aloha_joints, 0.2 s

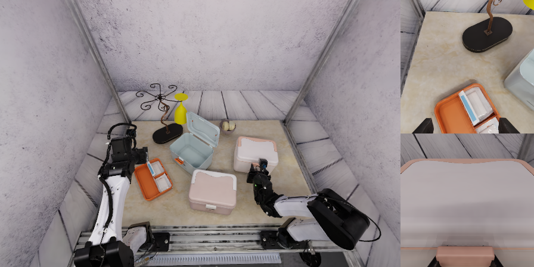R joints 34 79 11 47 43 14, 313 -230 121, 95 -18 -26, -18 -98 1, 43. L joints 10 62 56 -35 5 3, 329 349 245, 75 5 -65, 7 -100 0, 59. Camera -121 75 900, 65 -2 -76, -2 -100 1
[0.170, 1.087, 0.986, -0.617, 0.081, 0.059, 0.65, 0.587, 1.378, 0.186, 0.821, 0.752, 0.251, 0.47]

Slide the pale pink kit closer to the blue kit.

[0.170, 1.087, 0.986, -0.617, 0.081, 0.059, 0.66, 0.589, 1.386, 0.184, 0.838, 0.722, 0.237, 0.43]
